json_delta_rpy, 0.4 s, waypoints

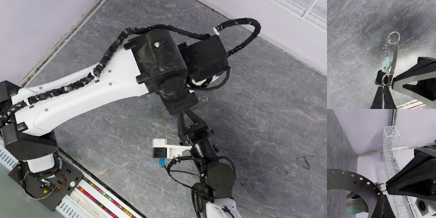R 332 65 180, 49 86 14, 3 -18 98, 2. L 342 91 206, 16 -5 -99, -47 -88 -3, 1. Camera 169 7 769, 22 16 -96, 58 -81 0

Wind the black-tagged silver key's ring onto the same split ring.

{"right": {"position": {"x": -2.9, "y": 2.4, "z": -11.5}, "rotation": {"roll": -2.1, "pitch": 1.6, "yaw": 0.9}, "grip": 0.00}, "left": {"position": {"x": 0.3, "y": -7.2, "z": 10.0}, "rotation": {"roll": -1.7, "pitch": -0.2, "yaw": -0.6}, "grip": 0.00}}
